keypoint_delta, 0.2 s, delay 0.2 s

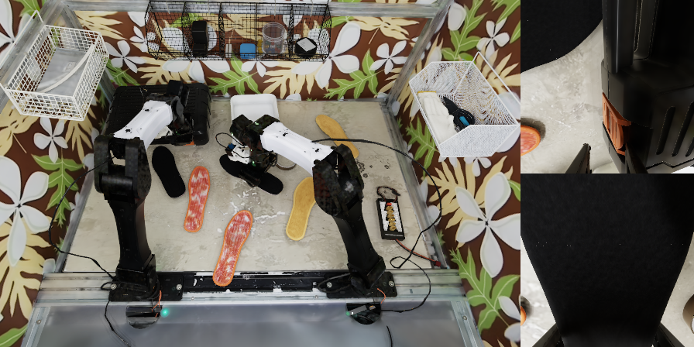R 11 809 481, -2 100 2, 53 -1 85, 67. L -235 787 619, 2 95 30, -5 -30 95, 27. Camera 871, 2 85 52, 100 -2 0

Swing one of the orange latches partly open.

R495549498509498496504501488 L501505474493511476492501483
